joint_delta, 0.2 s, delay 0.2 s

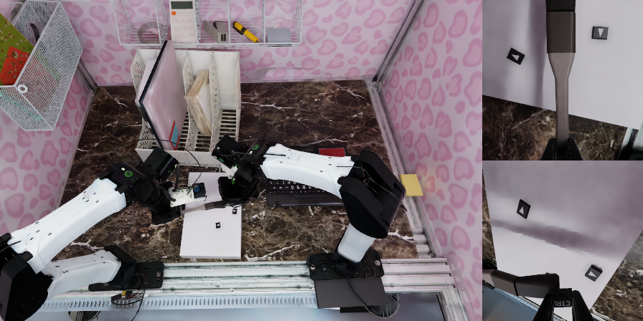R joints 53 97 68 -47 -18 44, 172 12 100, -12 38 -92, 16 -90 -40, 16. L joints -37 66 46 -59 11 41, 149 152 107, 3 -26 -96, -98 -19 2, 10. Camera -137 -27 875, 50 0 -87, -4 -100 -2

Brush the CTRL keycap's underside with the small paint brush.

R499485505501495494494 L497496503503499495490
